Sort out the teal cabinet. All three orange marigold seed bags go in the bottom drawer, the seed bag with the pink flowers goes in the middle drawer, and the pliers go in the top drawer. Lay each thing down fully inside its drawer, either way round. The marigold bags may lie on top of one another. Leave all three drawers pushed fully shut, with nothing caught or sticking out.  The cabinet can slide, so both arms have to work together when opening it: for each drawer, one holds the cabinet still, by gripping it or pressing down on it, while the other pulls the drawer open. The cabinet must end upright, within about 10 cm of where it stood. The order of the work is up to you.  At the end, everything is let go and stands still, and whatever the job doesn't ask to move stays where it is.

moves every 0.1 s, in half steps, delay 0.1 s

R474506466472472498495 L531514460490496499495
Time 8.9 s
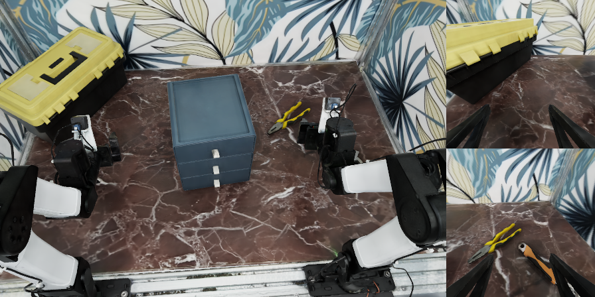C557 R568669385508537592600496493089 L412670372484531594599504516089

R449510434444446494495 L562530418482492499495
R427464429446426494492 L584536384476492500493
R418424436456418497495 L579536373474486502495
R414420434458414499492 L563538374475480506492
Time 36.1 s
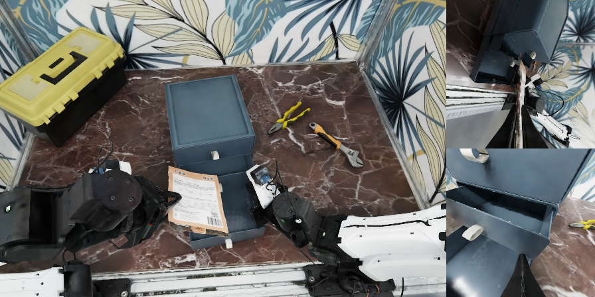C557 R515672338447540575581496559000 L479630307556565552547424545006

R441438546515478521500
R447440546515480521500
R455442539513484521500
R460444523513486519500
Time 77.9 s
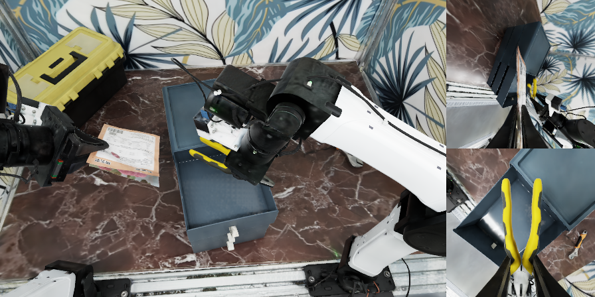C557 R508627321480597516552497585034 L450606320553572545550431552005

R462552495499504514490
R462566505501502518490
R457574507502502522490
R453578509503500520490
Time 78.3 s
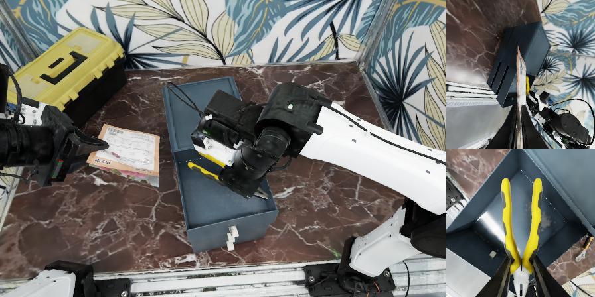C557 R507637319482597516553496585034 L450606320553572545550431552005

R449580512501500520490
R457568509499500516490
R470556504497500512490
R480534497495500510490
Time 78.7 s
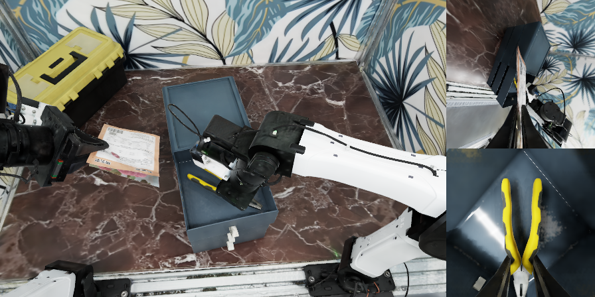C557 R505650320481597516553496584034 L450606320553572545550431552005

R488520493496500506490
R490512493496500506514
R490508493495500508511
R490508495495500508510
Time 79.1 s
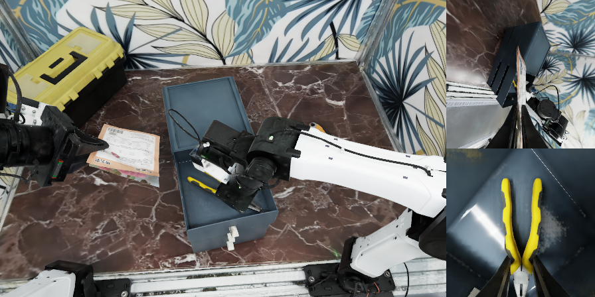C557 R505652320481597517554496584040 L450606320553572545550431552005

R492512493494500506500
R495518492492500501500
R495518490492500501500
R518474479487498491500
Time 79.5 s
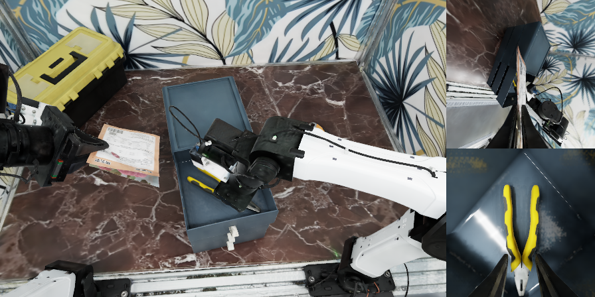C557 R504651321478596518554497584045 L450606320553572545550431552005

R540426471483498479500
R536382470487500485500
R528370474493502491500
R524410450509512519481
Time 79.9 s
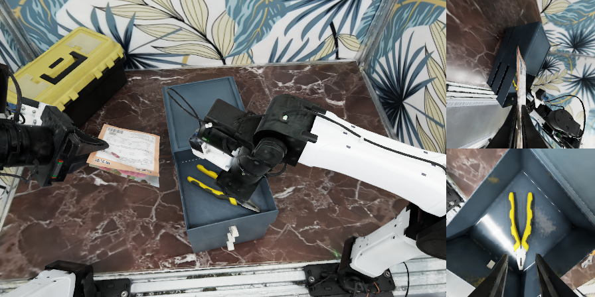C557 R505636320478596517554498584045 L450606320553572545550431552005

R511444427525520546481
R543478397534528553473
R563476396540540559483
R553500428538546559483
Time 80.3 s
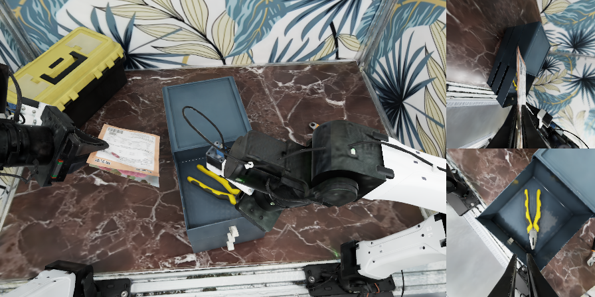C557 R511629303462588527555499584013 L450606320553572545550431552005

R535536458534550557492
R504582496530554554500
R483600513526552558500
R486568523521538540500
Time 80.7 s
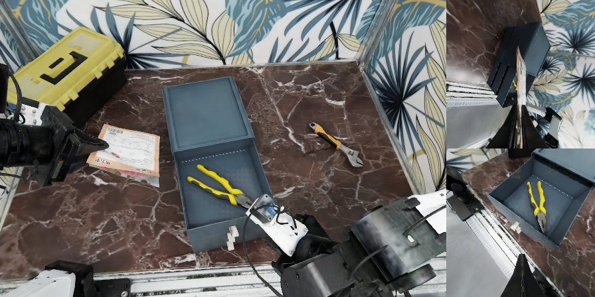C557 R519640292449573545564497577000 L450606320553572545550431552005

R498522524515522521500
R495482516509512515500
R499484512507506509500
R499488510508504505500
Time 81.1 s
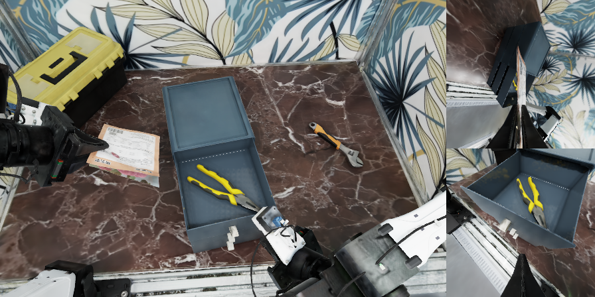C557 R519648294448565555572499569000 L450606320553572545550431552005

R499490508508502505500
R500490506508502503500
R500490506508502503500
R500494506506502502500
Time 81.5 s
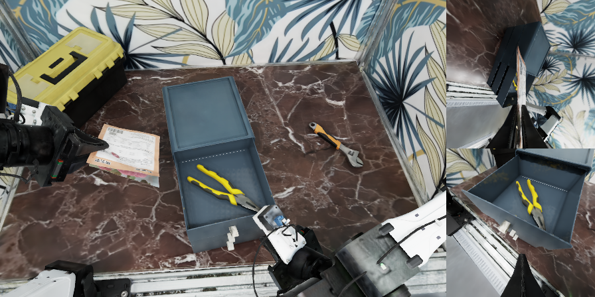C557 R519647294447564556573500569000 L450606320553572545550431552005

R500496506
hold
hold
hold
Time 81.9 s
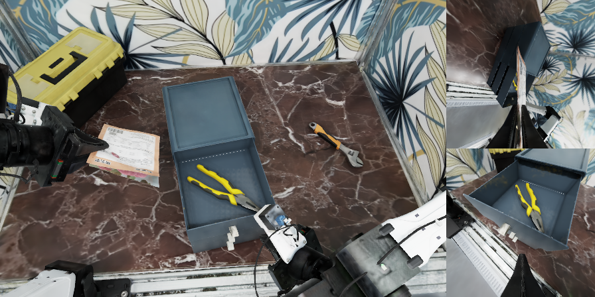C557 R519646295447562558573500568000 L450606320553572545550431552005

hold
R470488532499496508500
R437474564499490518500
R437476596499490516500
R443482594503480508500
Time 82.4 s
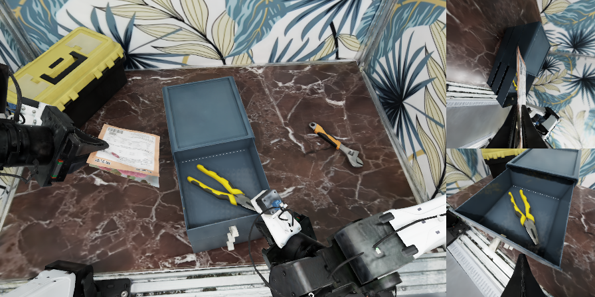C557 R517645304448560561577502563000 L450606320553572545550431552005

R445488590506474502500
R446492588506472498500
R444492588504470500500
R442492588504472502500
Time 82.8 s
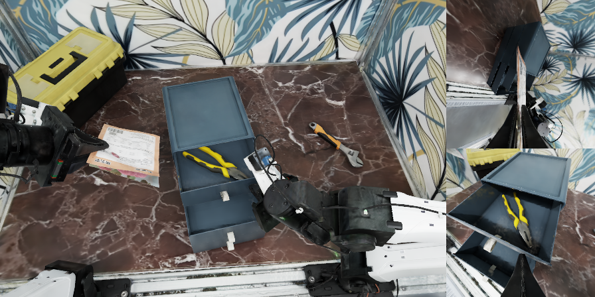C557 R514645323451560563579501561000 L450606320553572545550431552005

R444490580504474504500
R445482570503474508500
R448468554503478514500
R451462547505480516500
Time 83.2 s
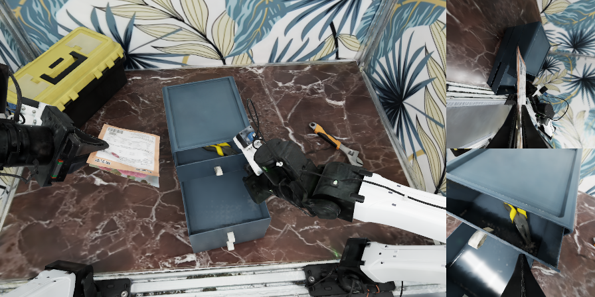C557 R512651338455567560578496563000 L450606320553572545550431552005

R453462541505482516500
R455464541507484517500
R462466527505486514500
R467468514505488514500
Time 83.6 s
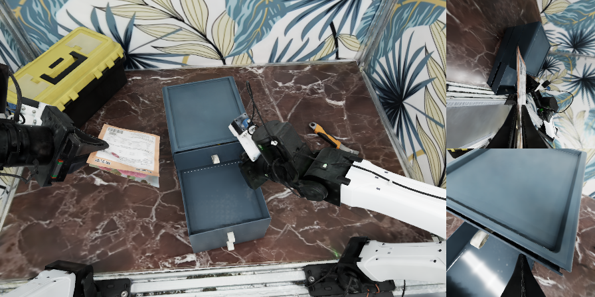C557 R510651344454567558576497564000 L450606320553572545550431552005

R472466504505488514500
R474466504507490515500
R474466506507490515500
R474466506505492514500
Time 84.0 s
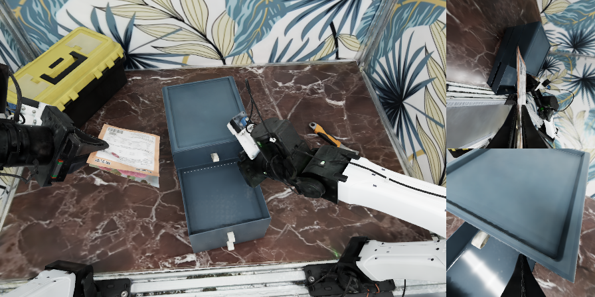C557 R510651345453568557576497565000 L450606320553572545550431552005

R474466504505492514500
R474466506505492514500
R477470506505492512500
R483476507505494510500
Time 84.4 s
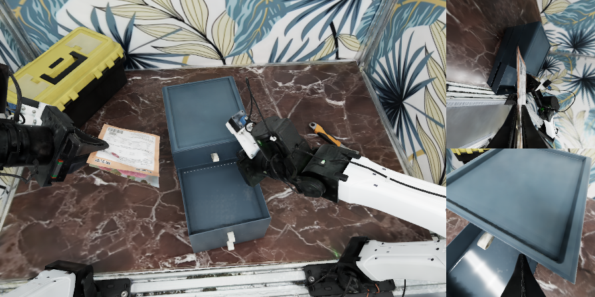C557 R508649344451566556574499567000 L450606320553572545550431552005

R487482507505498508500
R491484507506500506500
R495486508506502504500
R497490508504502502500
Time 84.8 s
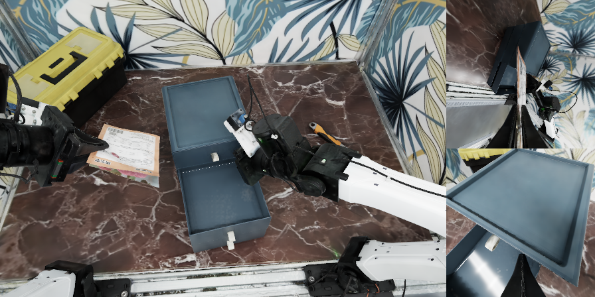C557 R507648345447565555572500569000 L450606320553572545550431552005

R500492506
R500494504
R502498504
hold
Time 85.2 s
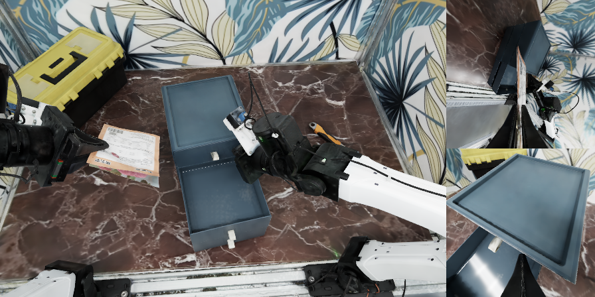C557 R506647345446563556572501569000 L450606320553572545550431552005

R504502502
R504504502
R504504502
R504504500
R504504500
R504504500
R504502500
R504504500
R502504500
R502504500
R502504498
R502504498
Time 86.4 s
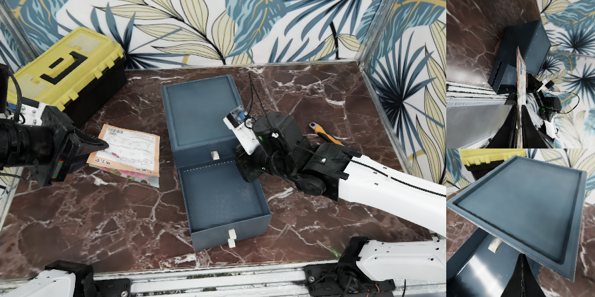C557 R506646346447563557573500568000 L450606320553572545550431552005

R502504498
R547500463493494491514 L548484499511492493496
R593496428485488483506 L598470501521482485496
R594468422481460485516 L630476483519480483496
R569454425473432484510 L620476480517466481496
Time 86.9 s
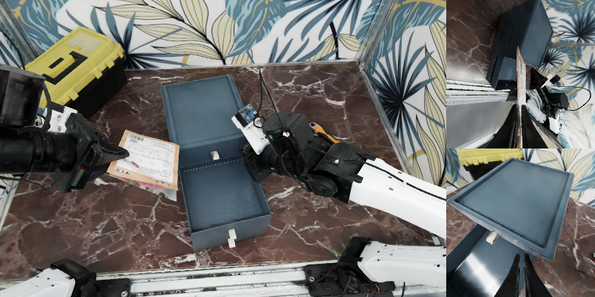C557 R513642344448562558574498568009 L462607315557571541555430545005

R521458453469416482525 L613484492511460481496
R484468465469408484516 L616496498509460485495
R438502498471412482522 L617514516506464478495
R406520525473422482514 L612526526506470470496
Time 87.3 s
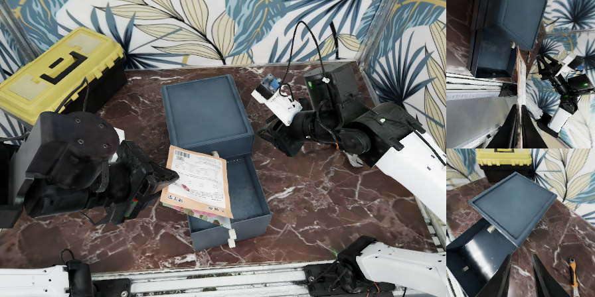C557 R520629350442568544556494583037 L484607305561566544551425542005

R395528533473430484520 L585562546502474468496
R399530533471436484513 L564576555498478468495
R425534509482454495507 L538596555498482478496
R449534490492468505500 L522600552497486484496
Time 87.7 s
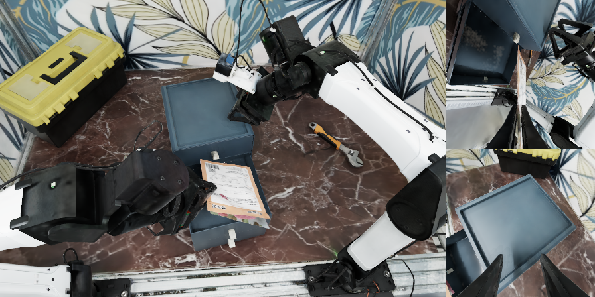C557 R504631366441577524531494595060 L496625310558566549544425549005

R479540456489478507500 L519590545499494484496
R487538453487482509500 L521580546501498482496
R498552450491484511500 L525558550513502485496
R510576447491486509500 L528544552521504489496
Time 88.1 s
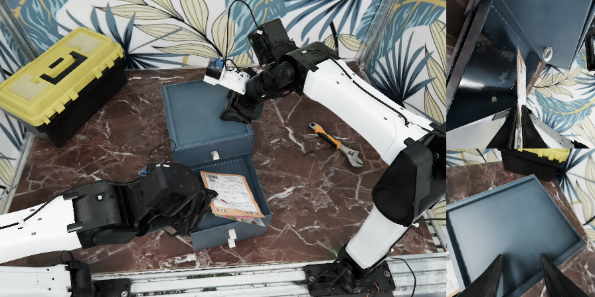C557 R501636369439576523525491596060 L495646317555567549542427554005

R518584437480488501500 L530528558534506496496
R521592429465488489500 L526518564542506501496
R521594427457488483500 L518512553539496509507
R521594429457488481500 L513504545535486513500
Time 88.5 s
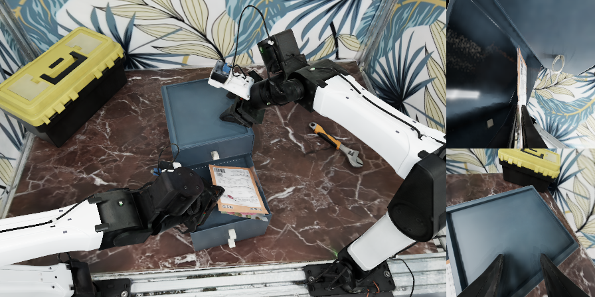C557 R501635368432568529525484596060 L499653324557560556542420543005

R521594429457488481500 L516504529527496516514
R521594427457488479500 L517502519521506516509
R521594427457490479500 L521498516517514515516
R521594427457490479500 L523494514515518513510
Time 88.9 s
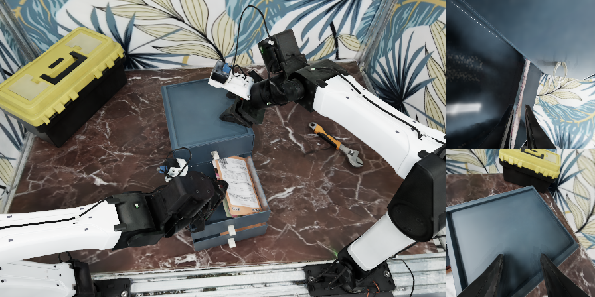C557 R501635368432567529525484596060 L500657327551559563549420535018

R521594429457490481500 L523496510513520519516
R523594429457490481500 L524498504508522523510
R523594429457490481500 L522502500506522526514
R523594429457490479500 L516512497504522530509
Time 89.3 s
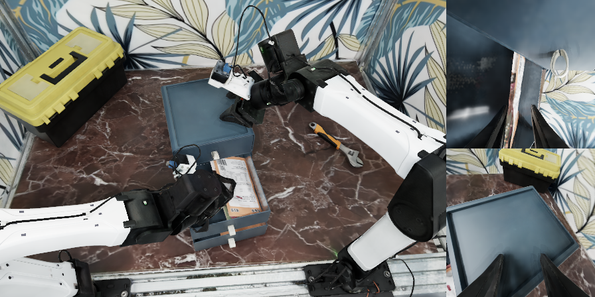C557 R501635368432567529525484596060 L503658327551561560559424526036

R523594429457490479500 L502522496497518536508
R523594429457490479500 L494526496495516538500
R523594429457490479500 L488528493493514540505
R523594429457490479500 L482530493491512539500
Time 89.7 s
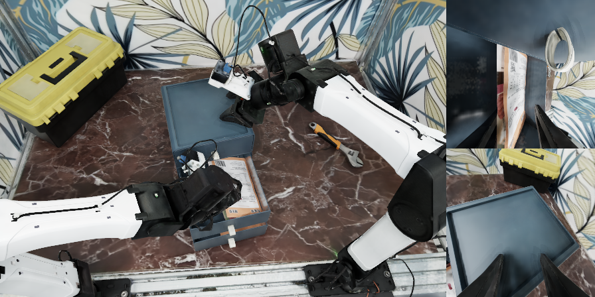C557 R501635368431567528525485596060 L505660327547569556572434522047

R523594429457490479500 L478530492491508541500
R523594429457490479500 L474526494491506539500
R523594429457490479500 L470524494491504539500
R523594429457490479500 L468522494491502539500
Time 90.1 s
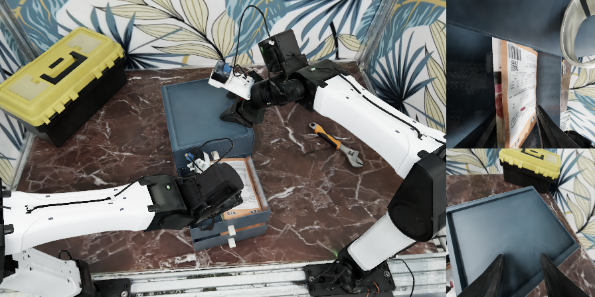C557 R501635368431567528525485596060 L503664326536578551583448521049

R523594429457490479500 L464518493493500540500
R523594429457490479500 L462512493493500540500
R523594429457490479500 L459506491495500540500
R523594429457490479500 L456504493495500540500
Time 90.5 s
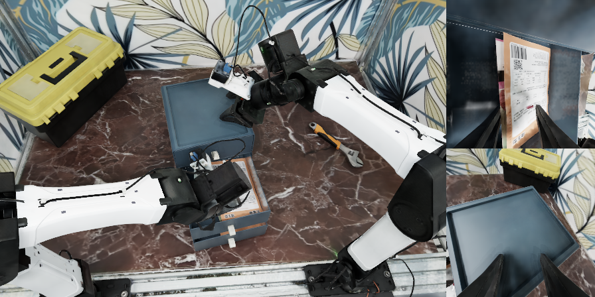C557 R501635368431567528525485596060 L500666325524585546590462523049

R523594429457490479500 L459506489498500530495
R523594429457490479500 L461510487501498520495
R523594429457490479500 L475508490503498508492
R523594429457490479500 L486506497506498500495
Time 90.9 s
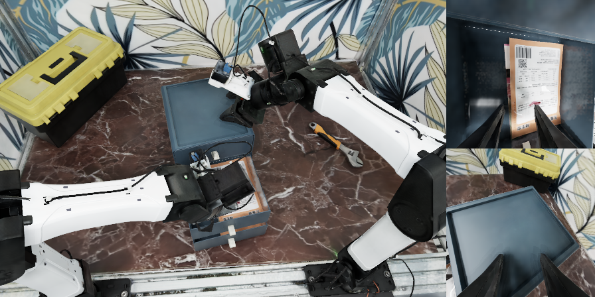C557 R501635368431567528525485596060 L497668323516589543593472523044

R523594429457490479500 L496496504509496493493
R523594429457490479500 L507486509509496485500
R523594429457490479500 L507484509509496487500
R523594429457490479500 L503486508507496492500
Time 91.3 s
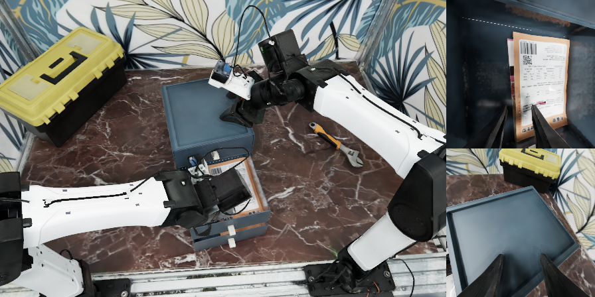C557 R501635368431567528525485596060 L497669322518588544593470522036

R523594429457490479500 L500488506506496496500
R523594429457490479500 L496490506504496498500
R523594429457490479500 L496490504
R523594429457490479500 L494490504
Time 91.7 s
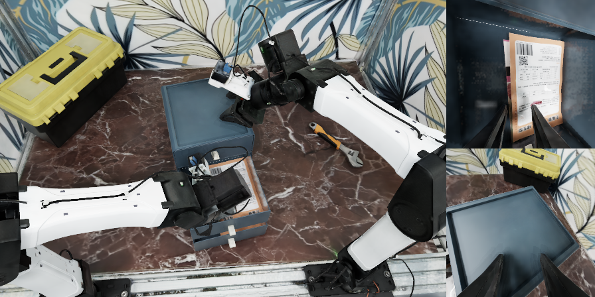C557 R501635368431567528525485596060 L498669322520587545592468522036

R523594429457490479500 L494490504
R523594429457490479500 L494492504
R523594429457490479500 L496496504
R523594429457490479500 L496500502
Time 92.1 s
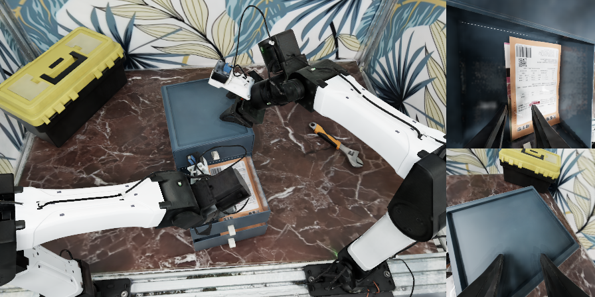C557 R501635368431567528525485596060 L498667323521586546591466522036

R523594429457490479500 L496502500
R523594429457490479500
R523594429457490479500
R523594429457490479500
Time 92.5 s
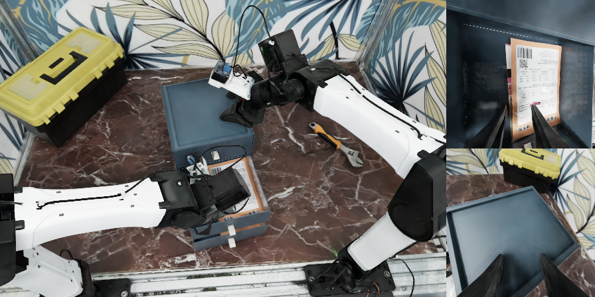C557 R501635368431567528525485596060 L497667323520586547592467523036

R523594429457490479500
R523594429457490479500
R523594429457490479500 L506502500
R523594429457490479500 L510502503500500498500
R523594429457490479500 L514502503
R523594429457490479500 L520502503502500496500
R523594429457490479500 L528500506503500492500
R523594429457490479500 L535496509503500488500
R523594429457490479500 L537486513505500480500
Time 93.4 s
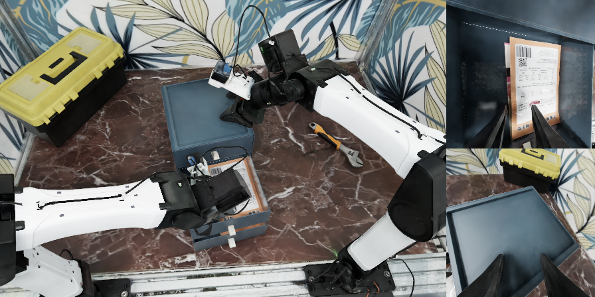C557 R501635368431567528525485596060 L498667323521586547591466522036

R523594429457490479500 L537478511506500472500
R523594429457490479500 L530470508508500467500
R523594429457490479500 L518466503509500463500
R523594429457490479500 L514462503509502457500
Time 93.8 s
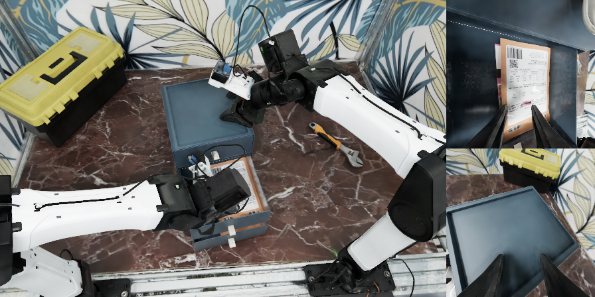C557 R501635368431567528525485596060 L500665324528582550588457521036

R523594429457490479500 L518464503510502451500
R523594429457490479500 L522474504505504460500
R523594429457490479500 L526480506502502472500
R523594429457490479500 L528482508501502480500
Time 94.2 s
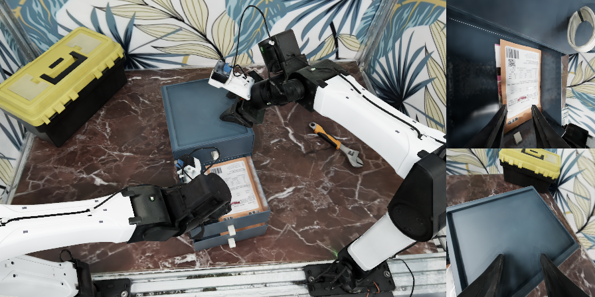C557 R501635368431567528525485596060 L500662323541574554579442519036

R523594429457490479500 L522488506501502486500
R523594429457490479500 L518492503499502490500
R523594429457490479500 L514496503499502492500
R523594429457490479500 L510498503498502494500
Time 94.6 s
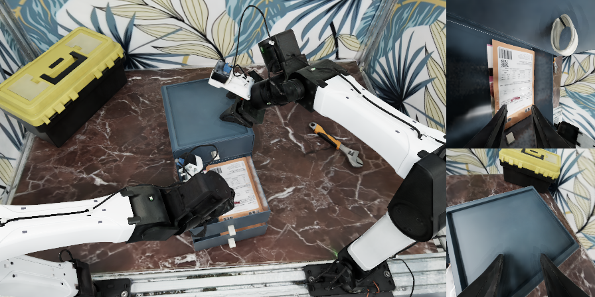C557 R501635368431567528525485596060 L502661323545571554577438518036

R523594429457490479500 L506500502
R523594429457490479500
R523594429457490479500
R523594429457490479500
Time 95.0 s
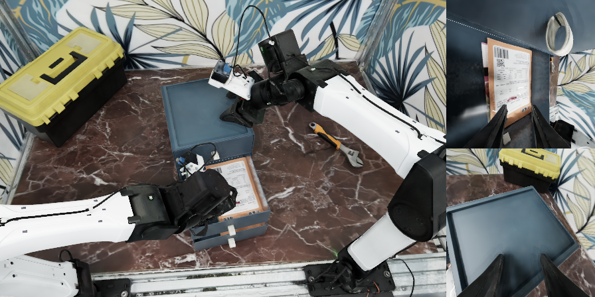C557 R501635368431567528525485596060 L503660324547570554575436518036

R523594429457490479500
R523594429457490479500 L500512502497500516500
R523594429457490479500 L500518502494500530500
R523594429457490479500 L498526502491500537500
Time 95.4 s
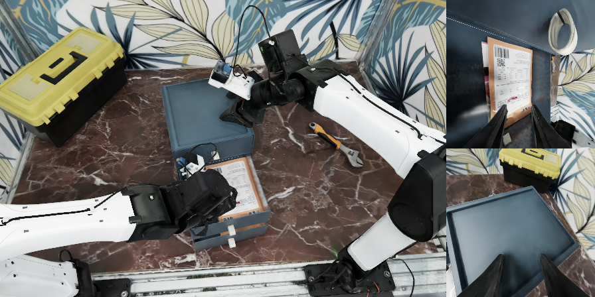C557 R501635368431567528525485596060 L503661324545572553576438519036

R523594429457490479500 L492526499493500538500
R523594429457490479500 L476526496495500536500
R523594429457490479500 L468524494496498534500
R523594429457490479500 L466516494498500530500
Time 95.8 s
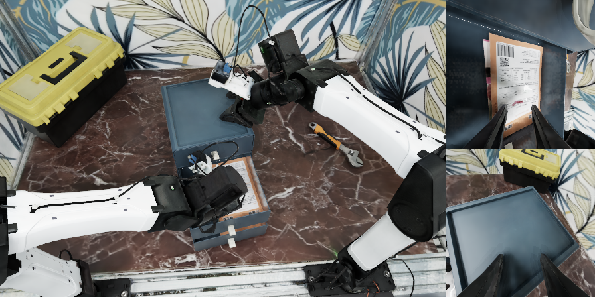C557 R501635368431567528525484596060 L503665324534580549584451522036

R523594429457490479500 L468512496498500528500
R523594429457490479500 L464508493498500532506
R523594429457490479500 L460506493497500536506
R523594429457490479500 L458506495497500536506
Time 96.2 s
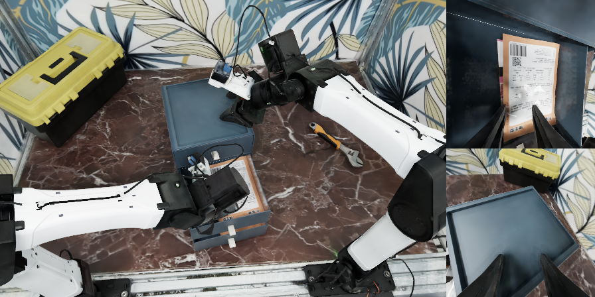C557 R501635368431567528525484596060 L500668323525585546589461524039

R523594429457490479500 L458506495500502532500
R523594429457490479500 L472504496503502520500
R523594429457490479500 L486500499505502508500
R523594429457490479500 L498498502506502500492
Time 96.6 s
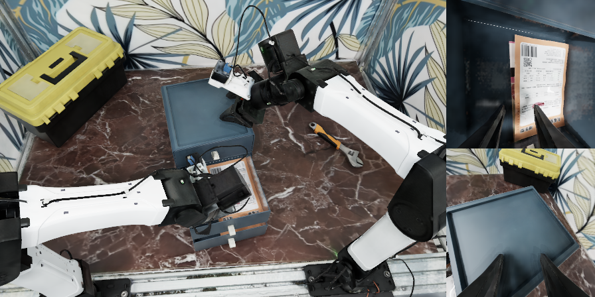C557 R501635368431567528525484596060 L496669322517588544592470525043

R523594429457490479500 L504498502508502495492
R523594429457490479500 L502494502508502497495
R523594429457490479500 L502490502506502496500
R523594429457490479500 L500490502
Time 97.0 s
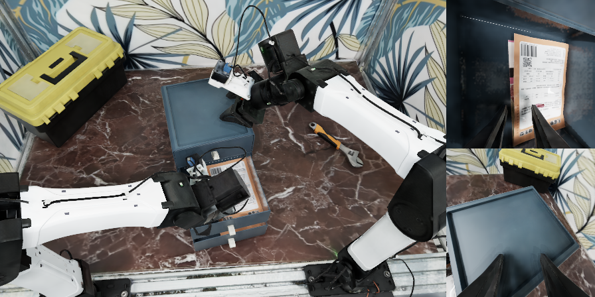C557 R501635368431567528524484596060 L497670323519587545591467524036

R523594429457490479500 L498490500
R523594429457490479500 L496490498
R523594429457490479500 L494490498
R523594429457490479500 L494492498
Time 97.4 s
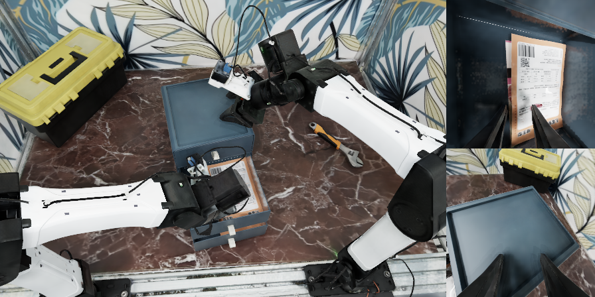C557 R501635368431567528524484596060 L498669323521587546591466524036

R523594429457490479500 L494494498
R523594429457490479500 L492498497
R523594429457490479500 L494502500
R523594429457490479500 L494502500
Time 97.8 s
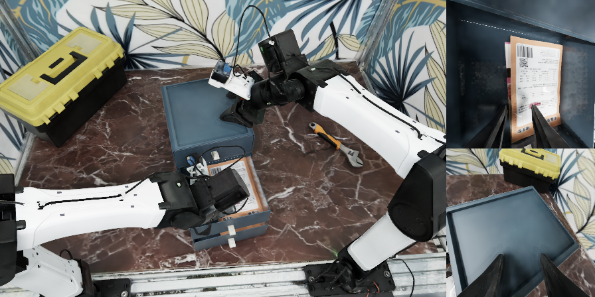C557 R501635368431567528524484596060 L497668323521586546591466523036

R523594429457490479500
R523594429457490479500
R523594429457490479500
R523594429457490479500
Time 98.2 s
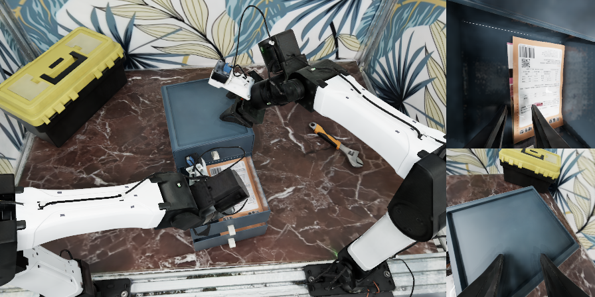C557 R501635368431567528524484596060 L497669323520586547592467523036

R523594429457490479500
R523594429457490479500 L502494502
R523594429457490479500 L504490504
R523594429457490479500 L510490507
R523594429457490479500 L518490507
R523594429457490479500 L520496507
R523594429457490479500 L516506507
